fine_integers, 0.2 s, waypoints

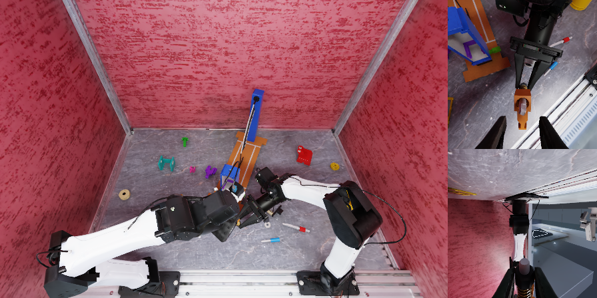R 168 -4 132, -51 81 -28, -84 -54 -1, 19. L 136 40 248, 39 -45 -80, -68 -73 7, 35. Camera -127 61 893, 64 -1 -77, 0 -100 1
16818,-391,13211,-18748,10229,13974,1895,13589,3971,24790,25548,-9782,7994,3470

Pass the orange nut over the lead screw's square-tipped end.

16803,-382,13270,-18788,10141,14008,0,13586,4065,25090,25429,-9485,8107,3536
